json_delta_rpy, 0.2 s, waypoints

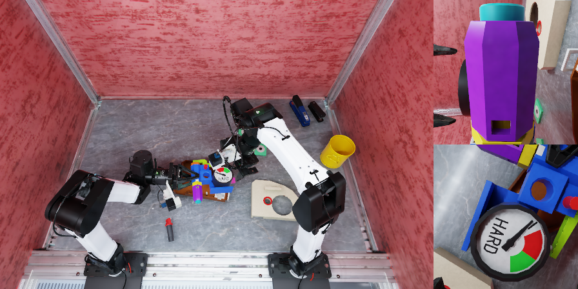R 274 -79 204, -16 37 -91, 88 47 4, 89. L 262 44 135, 0 -99 -11, -2 11 -99, 36. Camera -83 -38 924, 52 1 -85, 1 -100 -1

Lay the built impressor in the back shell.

{"right": {"position": {"x": 1.4, "y": 6.2, "z": 1.2}, "rotation": {"roll": -1.9, "pitch": -1.5, "yaw": 0.6}}, "left": {"position": {"x": 0.1, "y": 0.0, "z": -0.1}, "rotation": {"roll": 0.0, "pitch": 0.1, "yaw": 0.0}, "grip": 0.00}}
